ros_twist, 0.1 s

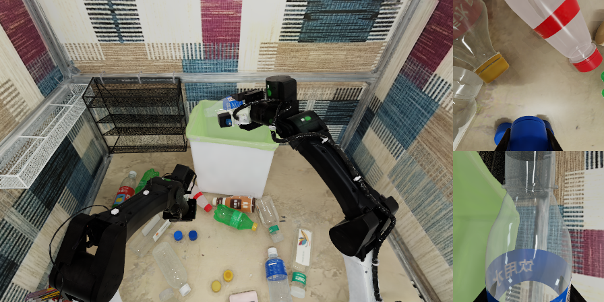R 525 -2 405, 76 58 -29, 30 8 95, 56. L 348 172 70, 21 -9 -97, -7 -99 8, 29. Camera -64 62 804, 70 -5 -71, -5 -100 1

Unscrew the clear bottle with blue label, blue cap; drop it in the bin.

right_twist: {linear: {x: 0.035, y: 0.010, z: -0.011}, angular: {x: -0.03, y: -0.05, z: 0.03}}
right_gripper: {position: 0.016}
left_twist: {linear: {x: 0.010, y: 0.001, z: -0.057}, angular: {x: 0.09, y: -0.02, z: -0.02}}
left_gripper: {position: 0.000}
